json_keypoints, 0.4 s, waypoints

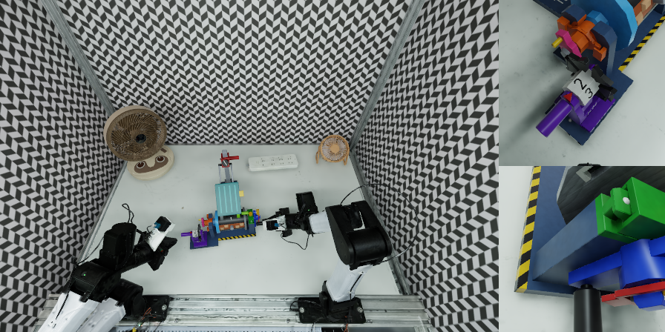R 284 -114 41, 18 85 -50, 86 11 49, 14. L 167 196 146, 57 -52 -64, -67 -74 0, 0. Camera -114 -60 871, 64 1 -77, 1 -100 -1
{"right": {"points": [262.5, -215.8, 101.5, 269.3, -116.0, 33.1, 298.7, -112.4, 49.8]}, "left": {"points": [98.7, 257.9, 222.8, 160.5, 188.3, 146.2, 174.0, 203.1, 146.3]}}

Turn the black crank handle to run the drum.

{"right": {"points": [267.4, -216.9, 101.9, 279.6, -116.2, 36.8, 297.6, -113.8, 47.3]}, "left": {"points": [98.5, 256.4, 223.5, 160.2, 187.4, 146.5, 173.6, 202.2, 146.5]}}
